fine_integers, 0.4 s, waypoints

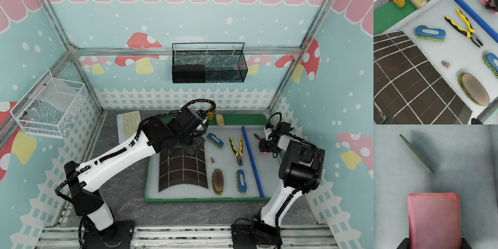R 421 -439 41, 47 -1 -88, -5 -100 -1, 43. L 274 -37 299, 50 -40 -77, -63 -78 0, 64. Camera -126 -7 878, 64 0 -77, 2 -100 2
42146,-43868,4068,30482,-793,7541,4278,27445,-3716,29936,26039,-9234,9392,6449

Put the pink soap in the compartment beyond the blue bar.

39206,-46273,5727,30127,566,9103,3186,27439,-3756,30000,26021,-9255,9413,6444
